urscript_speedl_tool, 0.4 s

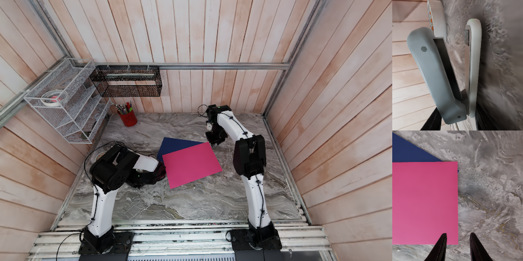R 106 713 488, 0 100 -1, 95 0 33, 31. L -377 773 314, -92 36 15, 35 93 -9, 41. Camera 800, 0 77 64, 100 0 0

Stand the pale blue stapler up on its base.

speedl(in_tool([0.000, 0.000, 0.000, 0.00, 0.00, 0.00]), a=5) # right
rq_move(174) # right
speedl(in_tool([0.000, 0.009, -0.026, 0.00, 0.00, -0.01]), a=5) # left
rq_move(145) # left
